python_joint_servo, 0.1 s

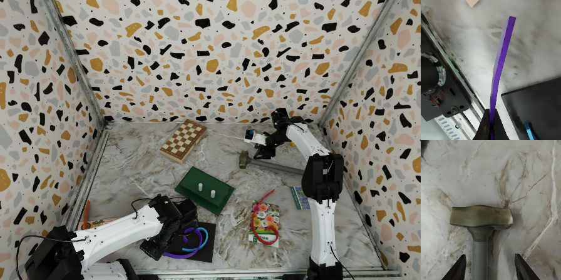R joints 7 137 123 -63 -26 -69, 503 -174 76, 15 45 -88, 98 -21 5, 56. L joints -52 73 46 -77 -7 -112, 100 215 80, -4 25 -97, 86 -48 -16, 3. Camera -125 75 882, 65 -4 -76, -1 -100 4
right.servo_j([0.114, 2.397, 2.151, -1.107, -0.448, -1.205])
right.gripper.move(0.056)
left.servo_j([-0.900, 1.269, 0.804, -1.336, -0.129, -1.956])
left.gripper.move(0.003)

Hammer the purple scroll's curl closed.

right.servo_j([0.114, 2.397, 2.150, -1.160, -0.428, -1.199])
left.servo_j([-0.892, 1.221, 0.828, -1.218, -0.088, -1.996])
left.gripper.move(0.000)
